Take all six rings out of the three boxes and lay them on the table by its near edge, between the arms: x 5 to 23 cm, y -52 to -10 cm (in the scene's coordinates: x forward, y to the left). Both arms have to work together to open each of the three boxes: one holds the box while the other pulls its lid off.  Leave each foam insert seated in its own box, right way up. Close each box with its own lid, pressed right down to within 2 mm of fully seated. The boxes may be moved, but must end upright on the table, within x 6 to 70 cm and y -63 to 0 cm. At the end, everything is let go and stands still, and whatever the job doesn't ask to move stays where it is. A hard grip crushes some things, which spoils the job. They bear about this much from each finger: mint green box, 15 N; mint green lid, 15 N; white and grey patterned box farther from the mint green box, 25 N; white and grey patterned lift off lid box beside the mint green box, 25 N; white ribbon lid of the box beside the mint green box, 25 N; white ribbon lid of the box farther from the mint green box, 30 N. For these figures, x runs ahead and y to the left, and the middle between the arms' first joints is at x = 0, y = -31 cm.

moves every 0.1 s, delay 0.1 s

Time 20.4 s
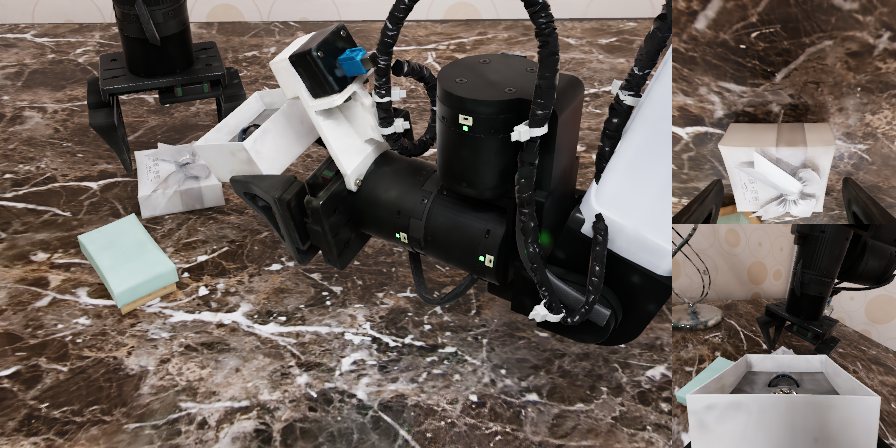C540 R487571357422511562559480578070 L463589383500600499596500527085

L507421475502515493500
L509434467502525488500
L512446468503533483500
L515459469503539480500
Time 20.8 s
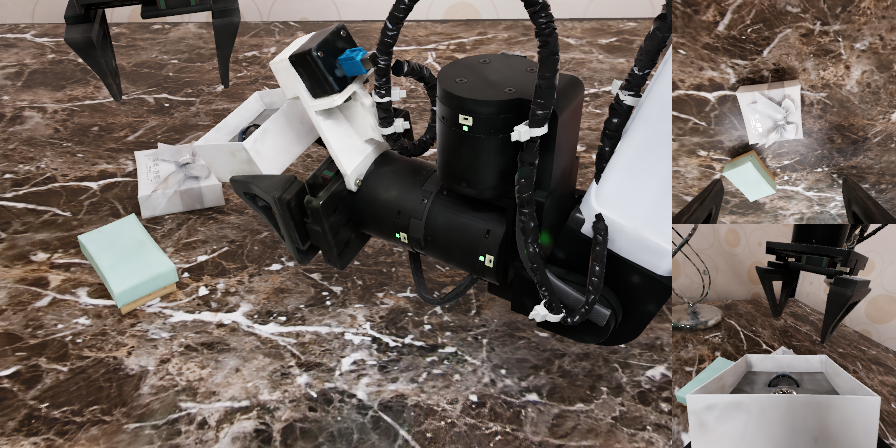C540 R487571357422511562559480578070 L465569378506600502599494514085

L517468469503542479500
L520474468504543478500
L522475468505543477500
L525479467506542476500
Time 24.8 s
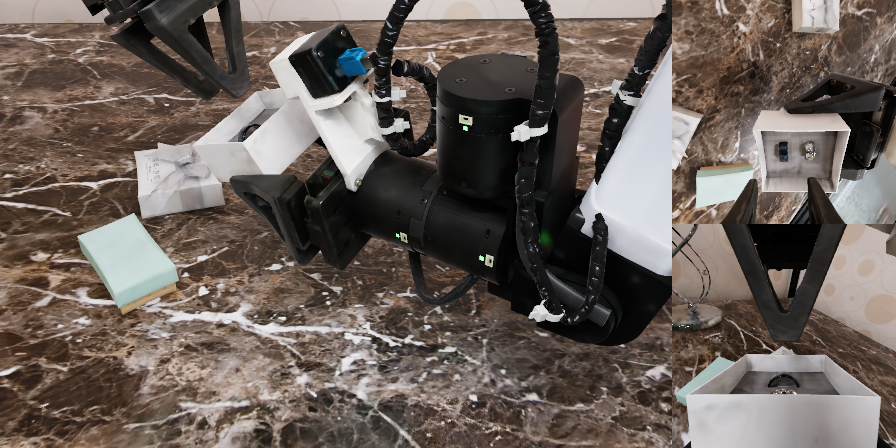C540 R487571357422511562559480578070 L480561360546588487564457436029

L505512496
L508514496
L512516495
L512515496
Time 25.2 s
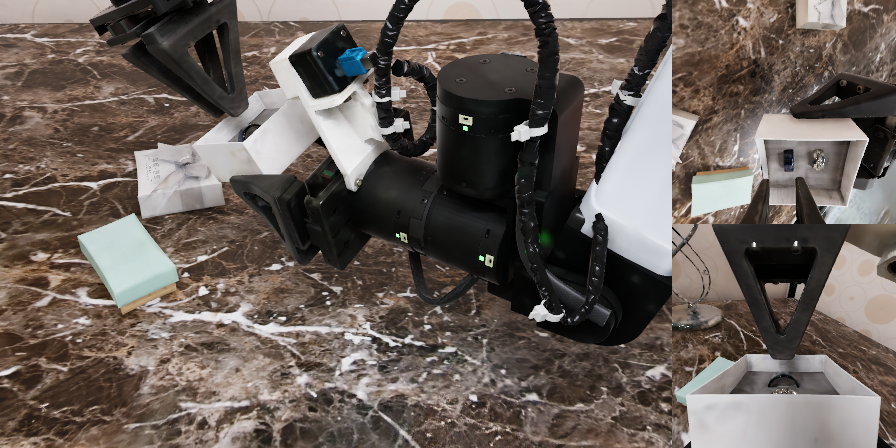C540 R487571357422511562559480578070 L481565359545588486564457437019

L510512497
L507507499
L504503499
L503502498
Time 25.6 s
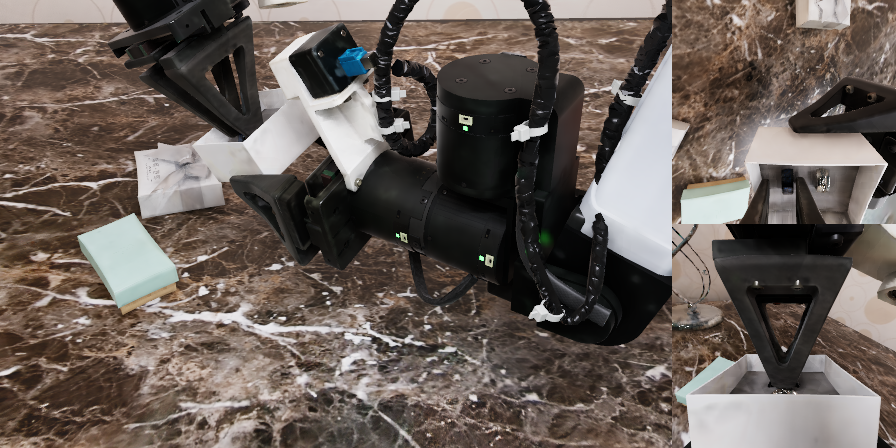C540 R487571357422511562559480578070 L483568359546588486564457437019

L503502497
L502501496
L502502496
L502501496
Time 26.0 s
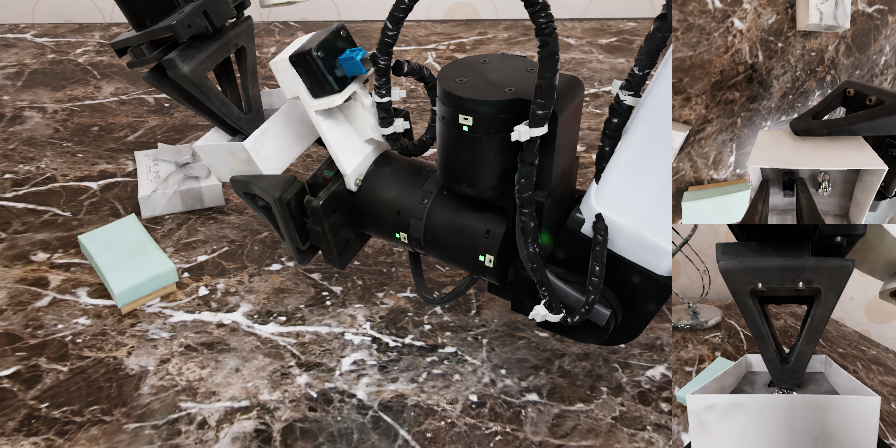C540 R487571357422511562559480578070 L483568359546588486564457437019

L502500497
L502499498
hold
hold
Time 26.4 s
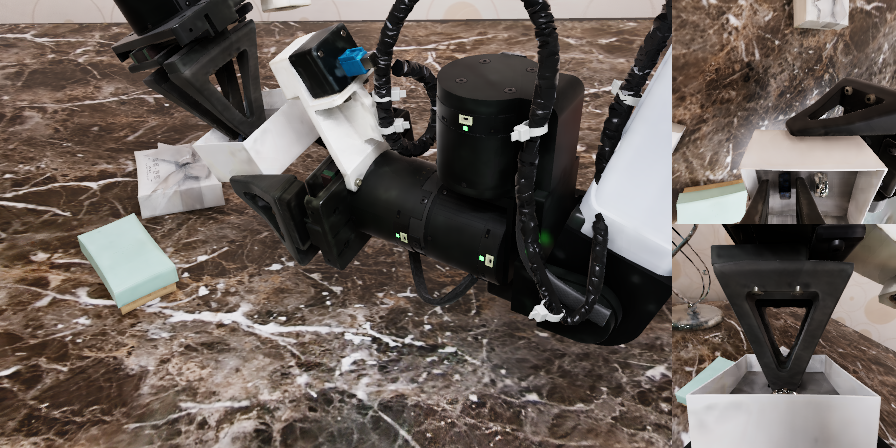C540 R487571357422511562559480578070 L484568358546588485564456437019

hold
hold
L500500500499500500494
L499500500499500500494
L499500500499500500491
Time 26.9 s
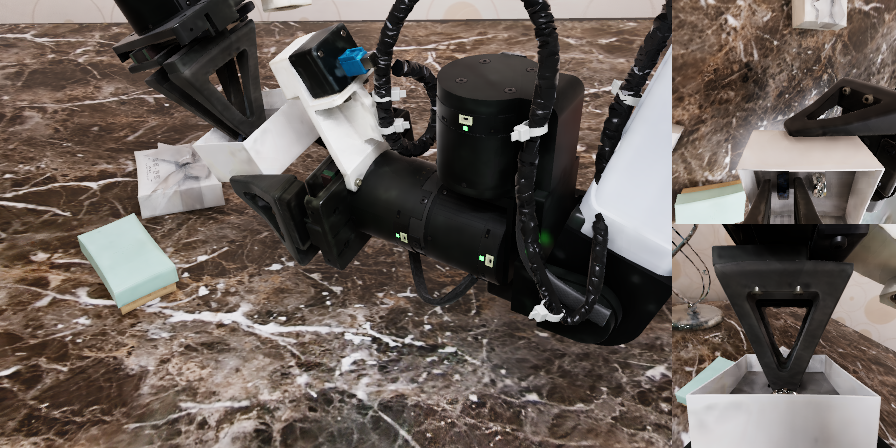C540 R487571357422511562559480578070 L484568358547587485564455437014

L499500500500499500492
L499499501500499500494
L499500501500500500495
L499499500500500500495
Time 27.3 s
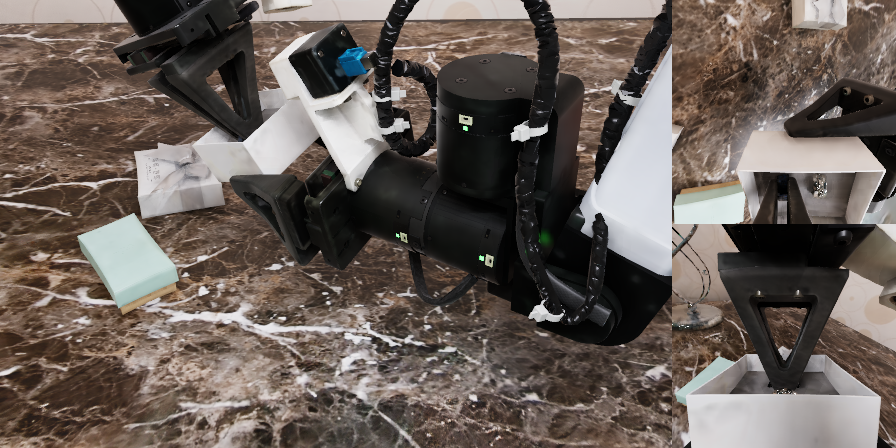C540 R487571357422511562559480578070 L484569358547587485564455437007

L500499500500500500495
L500499500500500500504
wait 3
L495489502
L489478504
L485469503
L481465501500500499500
L480476484499498499500
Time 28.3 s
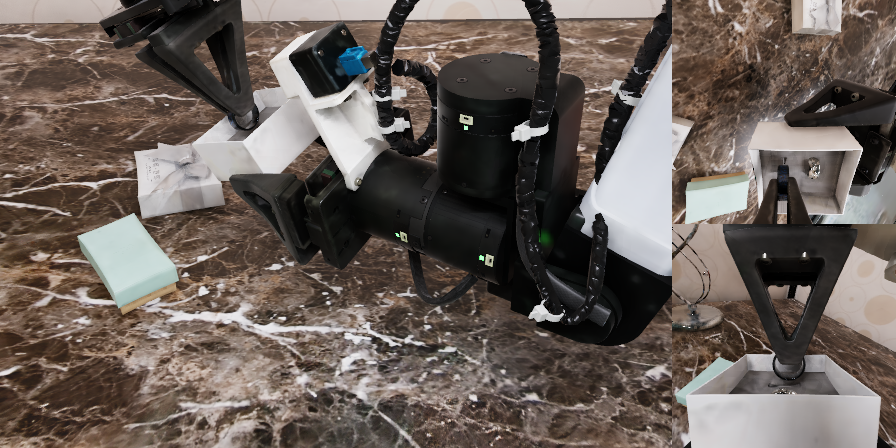C540 R487571357422511562559480578070 L482563360547587486564455438007

L479485468499497499500
L480504448499493497500
L481518439499489495500
L485537442500486494500
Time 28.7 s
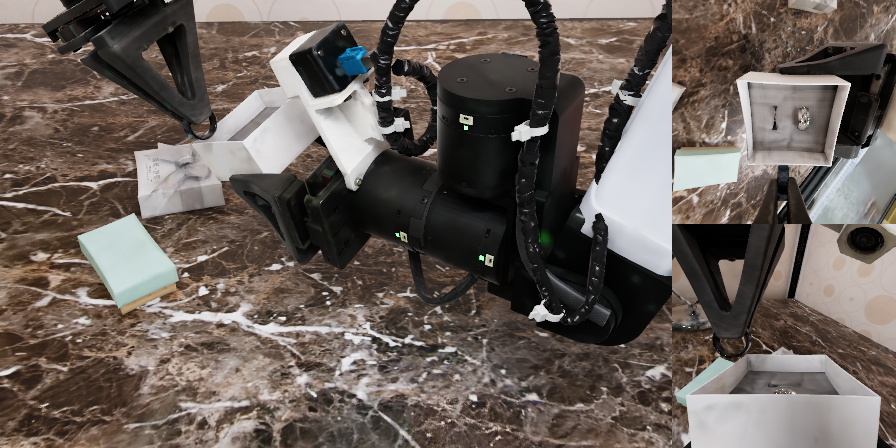C540 R487571357422511562559480578070 L474563344548586484567452444007

L491546453502484493500
L497553468504484492500
L501555478505484492500
L505545493506488492500
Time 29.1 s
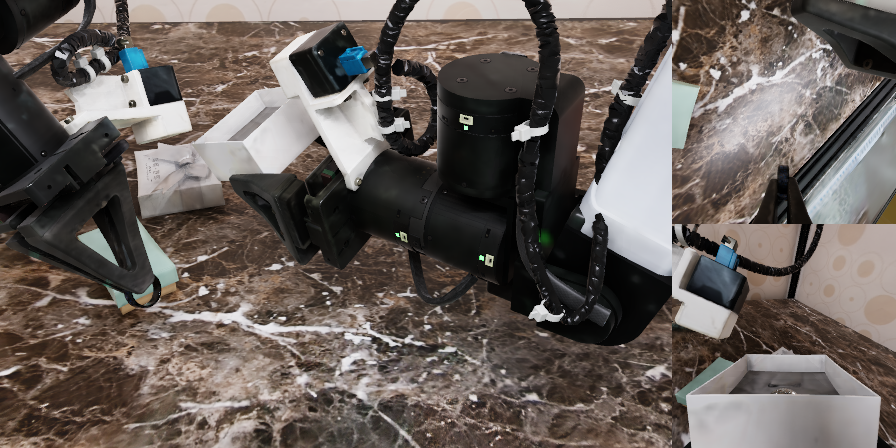C540 R487571357422511562559480578070 L468583324552584487574447458007

L507535504507491493500
L509520515509494494500
L509515515508497495500
L507508512506499497500
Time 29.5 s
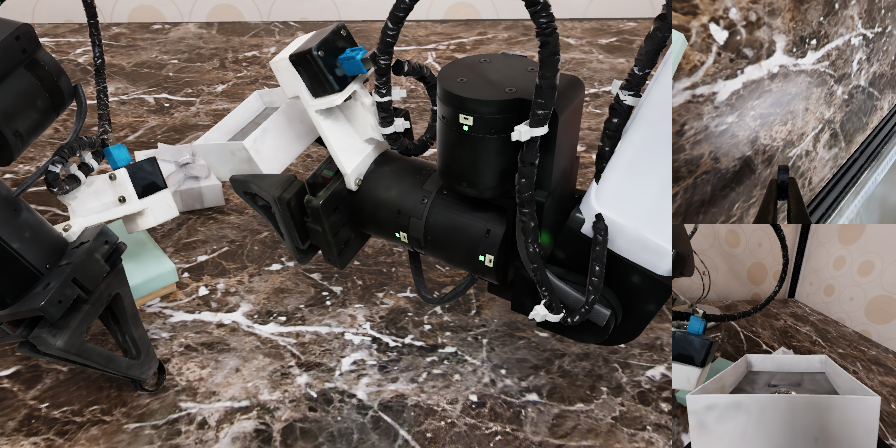C540 R487571357422511562559480578070 L468593323556583492575446463007

L505503509505500497500
L504500506504500498500
L503500503503500498500
L502500502
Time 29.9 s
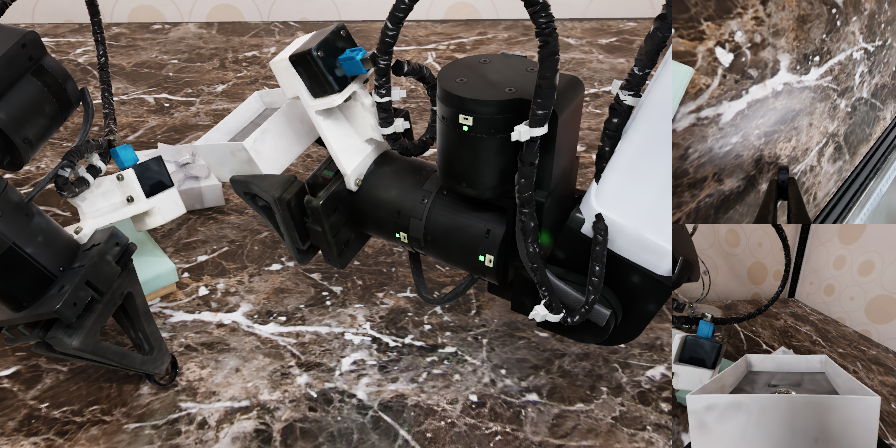C540 R487571357422511562559480578070 L469594325557582495575445462007

hold
hold
L501499500501500500514
L500499500501500500513
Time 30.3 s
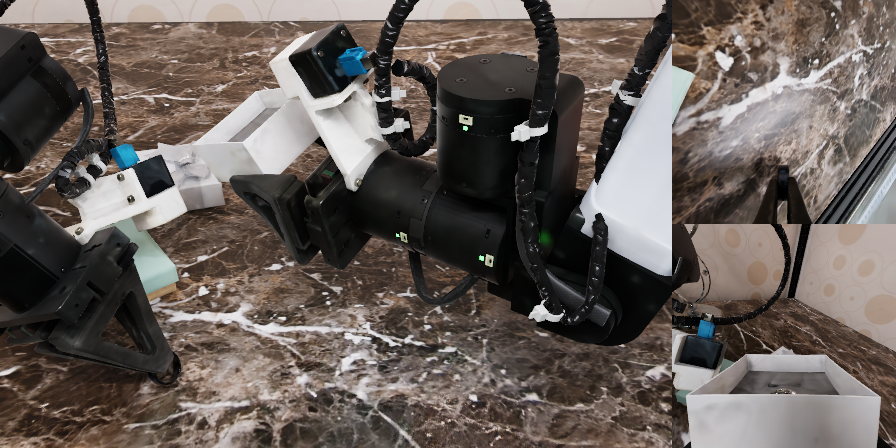C540 R487571357422511562559480578070 L469594325558581496574445462009

L500490500501500500508
L499482501
L500464503
L502449507
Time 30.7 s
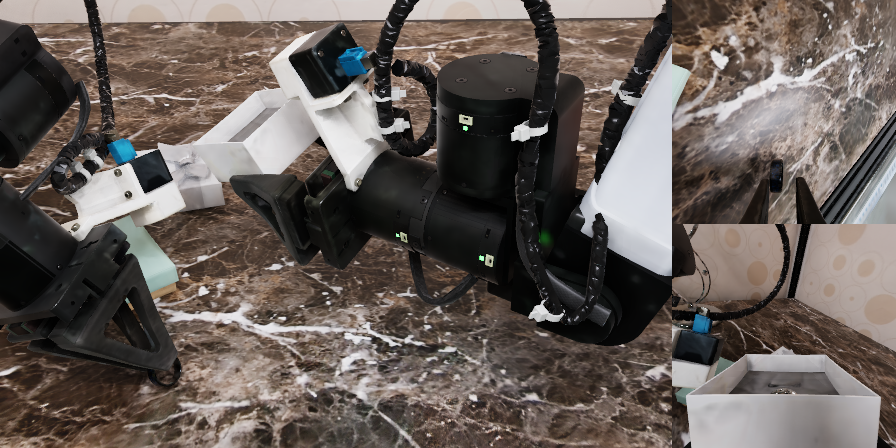C540 R487571357422511562559480578070 L469590325558581496574445461020

L505437516500501501500
L506434519498502502500
L508442527497508505500
L510451532496514508500
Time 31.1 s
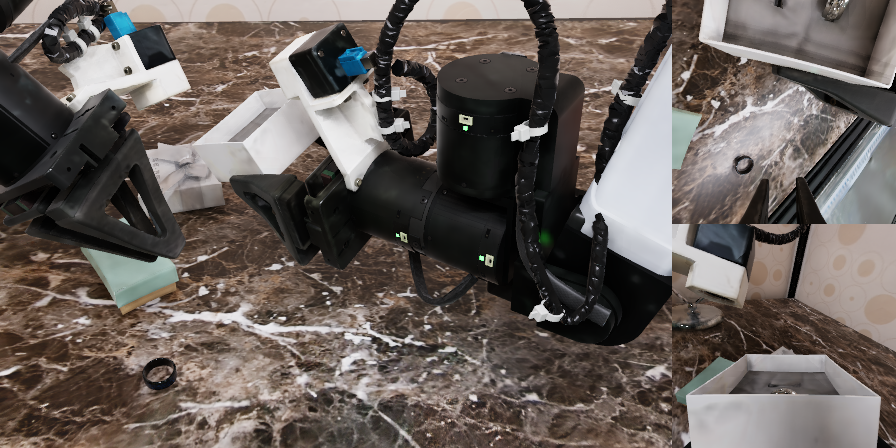C540 R487571357422511562559480578070 L473571334560580500572446457020

L513463539497519510500
L514471541499521511500
L512484534500519510500
L511495524499516509500
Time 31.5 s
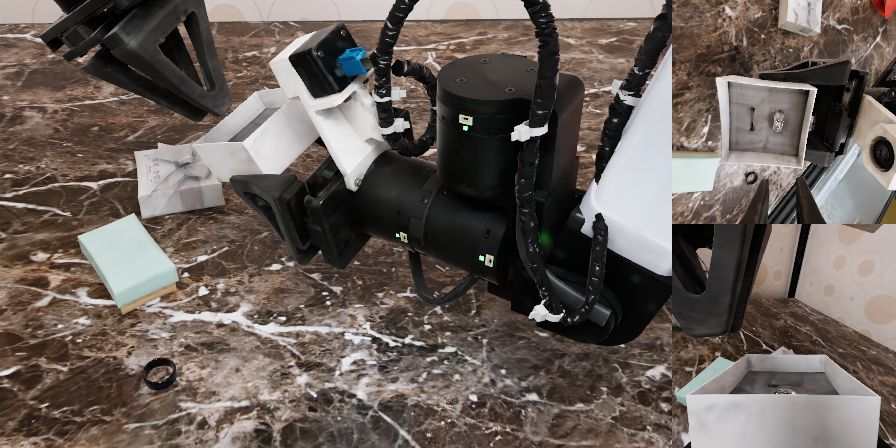C540 R487571357422511562559480578070 L482556353555583491567450444020

L507508509498512508500
L505515501498508507500
L500513497499505505500
L498507499500503504500
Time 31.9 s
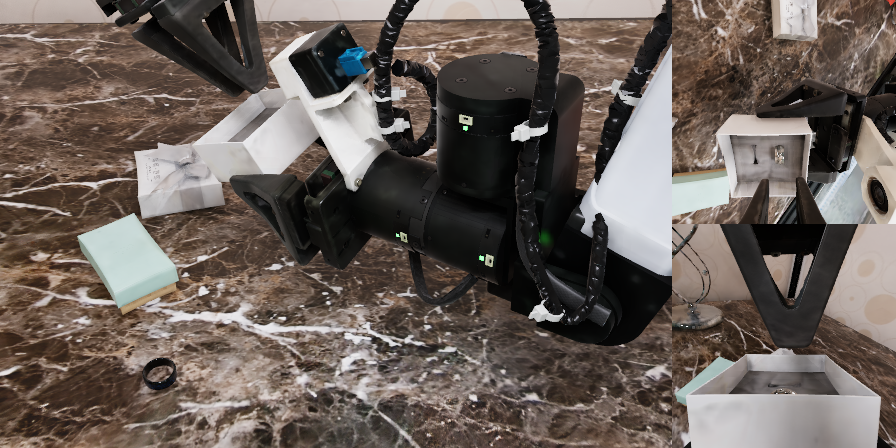C540 R487571357422511562559480578070 L485558355550585485563452439020

L496506500499502504500
L495506500499501504500
L496506500499501504500
L496506500499501504500
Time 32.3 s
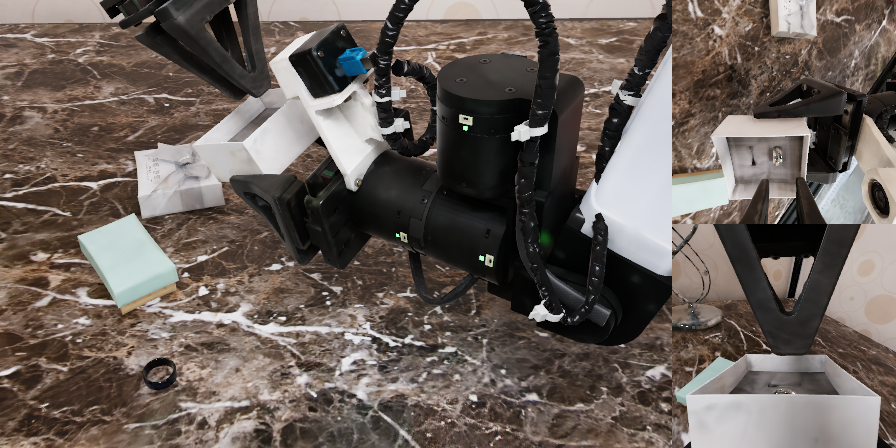C540 R487571357422511562559480578070 L485558355550585485563453438020

L496505500499501503500
L498502500
hold
L500498501
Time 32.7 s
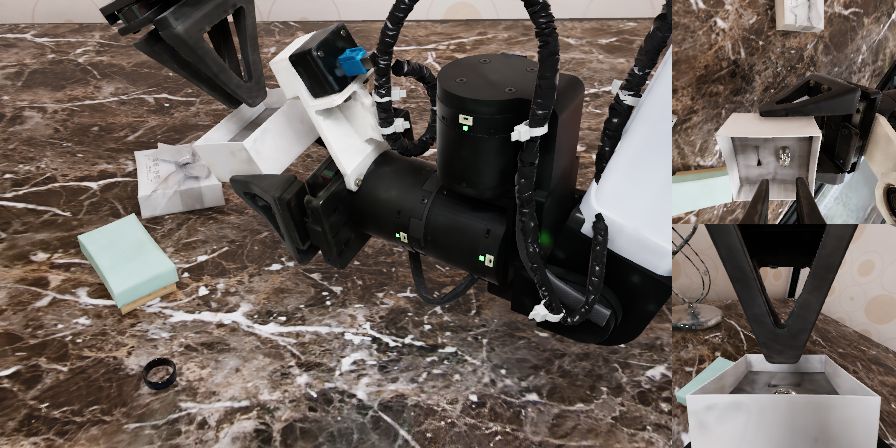C540 R487571357422511562559480578070 L484560355547587484564454438020

L500498501
L501498501
hold
hold
hold
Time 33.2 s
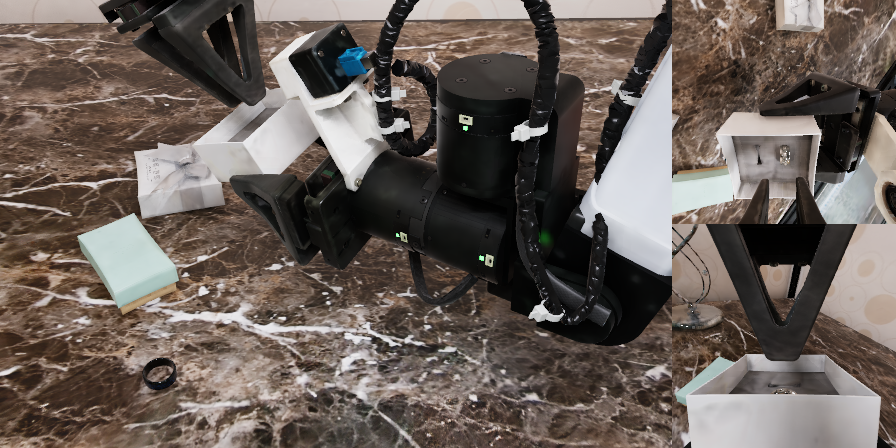C540 R487571357422511562559480578070 L484559355547587484563454438020

L503503499
L505506498
L508512496
L509518495
L507520496
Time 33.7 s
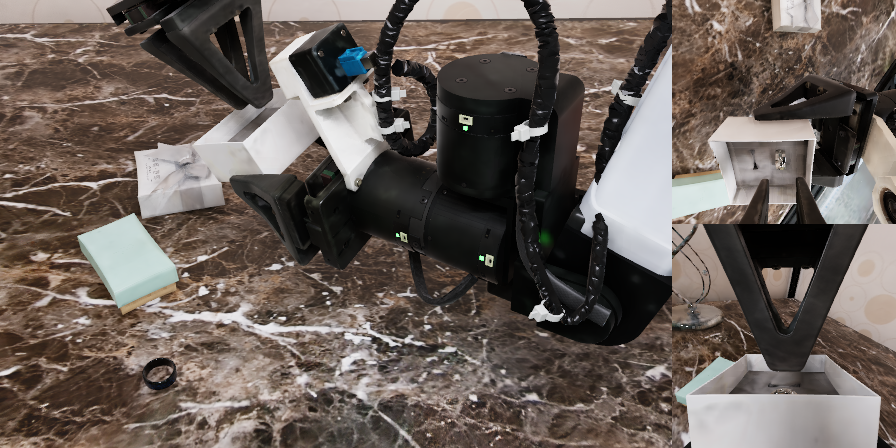C540 R487571357422511562559480578070 L486561354547587484562454437020

L506517498
L504511501
L502508501
L501507500
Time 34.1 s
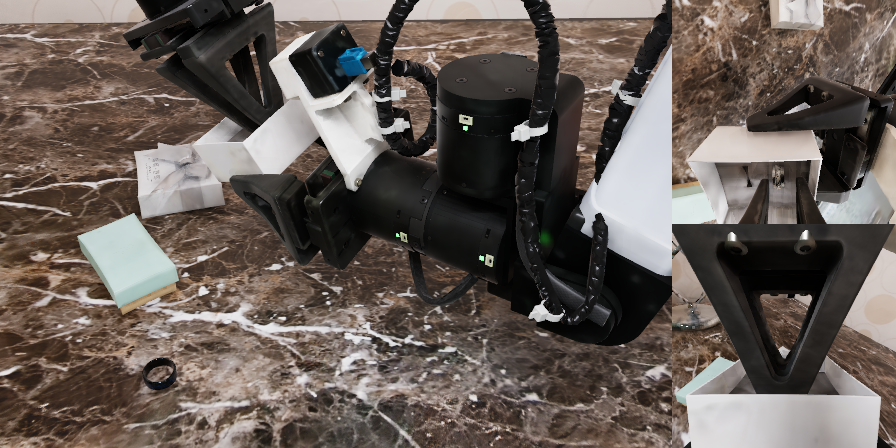C540 R487571357422511562559480578070 L488564354547587484562454437020

L500507499
L499507498
L499506498
L499503499
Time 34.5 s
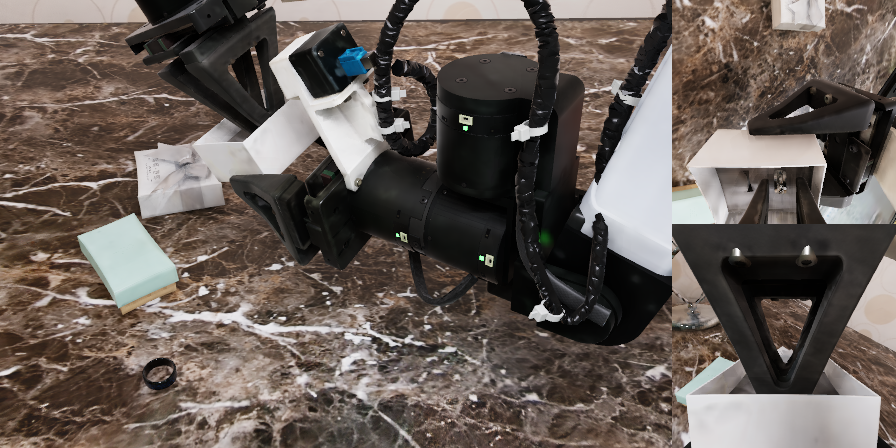C540 R487571357422511562559480578070 L488565354547587484563454437020

hold
hold
hold
L500500499500501500494
L500500499500501500494
